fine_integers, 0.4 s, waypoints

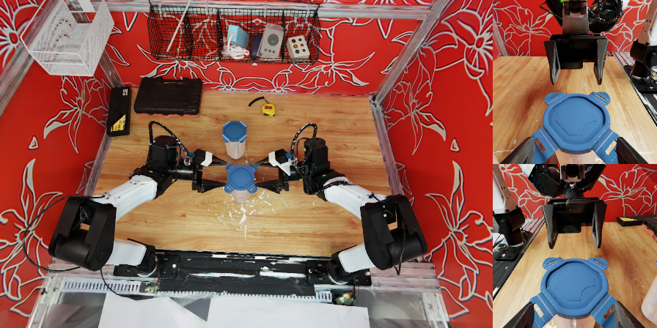R 259 -43 169, -2 98 -18, 100 2 -1, 70. L 255 73 171, 4 -98 -18, -100 -4 -2, 69. Camera -112 -10 908, 48 1 -88, 4 -100 1
25855,-4338,16917,-13259,-13440,-10974,6991,25521,7305,17072,13692,-13349,11565,6888

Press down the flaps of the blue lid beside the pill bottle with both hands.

25741,-4204,15031,-13233,-13427,-11210,7032,25681,7103,14924,13407,-13450,11445,7014
